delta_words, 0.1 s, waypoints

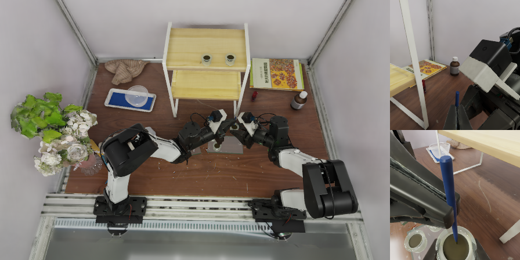R 146 842 437, -78 35 52, 56 1 83, 34. L 127 781 436, 89 -2 46, 46 -1 -89, 2. Camera 949, -2 89 46, 100 2 0

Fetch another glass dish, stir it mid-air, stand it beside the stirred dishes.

R away 1 tipaway 0 close 11 L right 0 tipnear 9 tipright 4 close 2
